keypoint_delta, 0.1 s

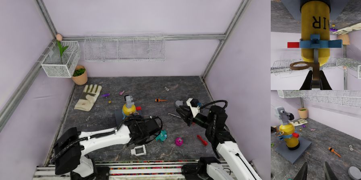R 247 638 387, -69 24 68, 70 0 71, 31. L -20 677 367, -22 46 86, -97 -1 -25, 11. Camera 878, 0 77 63, 100 0 0

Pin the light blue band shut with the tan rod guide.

R500500500497500497503500503 L500508502511504501490503496
